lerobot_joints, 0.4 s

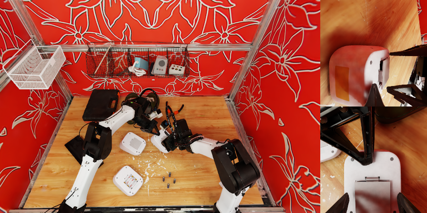R joints 26 101 53 -2 -13 -14, 371 -89 58, 46 46 -76, 70 -72 -1, 69. L joints -27 145 126 -63 45 5, 406 -36 65, -22 -68 -69, -49 -54 69, 0. Camera -110 -45 873, 67 0 -75, 0 -100 0
{"right_j1.pos": 26.2, "right_j2.pos": 101.0, "right_j3.pos": 52.6, "right_j4.pos": -2.3, "right_j5.pos": -13.0, "right_j6.pos": -14.0, "right_grip.pos": 72, "left_j1.pos": -26.8, "left_j2.pos": 144.9, "left_j3.pos": 126.2, "left_j4.pos": -62.9, "left_j5.pos": 45.0, "left_j6.pos": 5.3, "left_grip.pos": 0}

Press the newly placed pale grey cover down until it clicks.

{"right_j1.pos": 26.6, "right_j2.pos": 100.4, "right_j3.pos": 52.9, "right_j4.pos": -2.6, "right_j5.pos": -12.2, "right_j6.pos": -14.4, "right_grip.pos": 74, "left_j1.pos": -26.7, "left_j2.pos": 146.0, "left_j3.pos": 125.5, "left_j4.pos": -62.9, "left_j5.pos": 41.4, "left_j6.pos": 5.3, "left_grip.pos": 0}
